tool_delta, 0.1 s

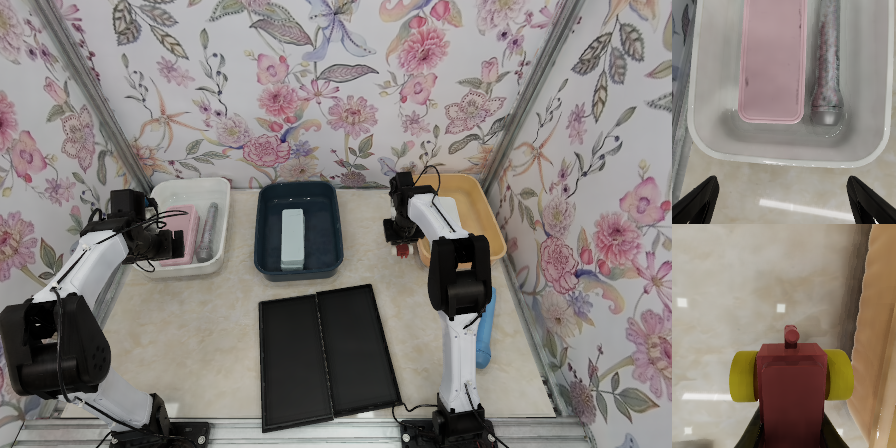R 188 817 624, 4 97 24, 99 -6 9, 27. L -431 737 529, -8 88 47, 99 0 17, 92. Camera 888, 1 77 64, 100 -1 0

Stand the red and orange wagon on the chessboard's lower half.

R500499498500500501473 L500500500500500500501
